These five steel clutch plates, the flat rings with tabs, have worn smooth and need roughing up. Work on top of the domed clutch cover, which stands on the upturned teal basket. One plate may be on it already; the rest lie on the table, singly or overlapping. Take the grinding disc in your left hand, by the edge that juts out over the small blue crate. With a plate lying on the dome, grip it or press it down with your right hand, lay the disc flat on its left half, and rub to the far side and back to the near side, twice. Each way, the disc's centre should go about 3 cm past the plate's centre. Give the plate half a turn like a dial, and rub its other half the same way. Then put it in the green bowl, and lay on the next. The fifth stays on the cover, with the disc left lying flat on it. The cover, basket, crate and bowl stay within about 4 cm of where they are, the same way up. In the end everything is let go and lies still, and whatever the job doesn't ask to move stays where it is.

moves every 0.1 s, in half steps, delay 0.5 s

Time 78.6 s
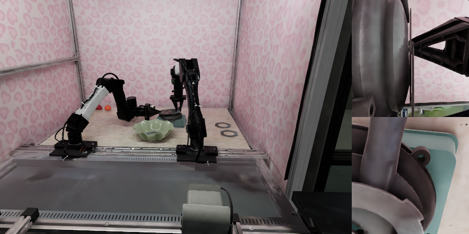C519 R504618600501600499599499490019 L477619597600497492497400498002

R497522497 L490502537491478499499
R497522497 L491504505492500500499
R497522497497496497490 L490506476494522502499
R497522497497496497490 L489508451497538503499
R497522497497496497490 L489508430499552504499
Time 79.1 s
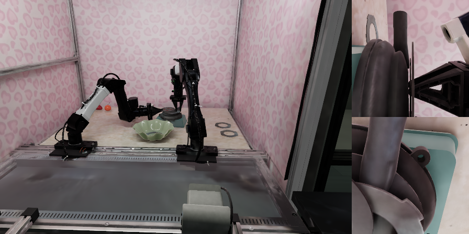C519 R504618600501600500599499489019 L479618607598496518496400500002

R497522497 L488508409501560504499
R497522497 L489506397504566505499
R499522496 L487506397506564505499
R499522498 L485504398507562502499
R499522498 L486502416507550502499
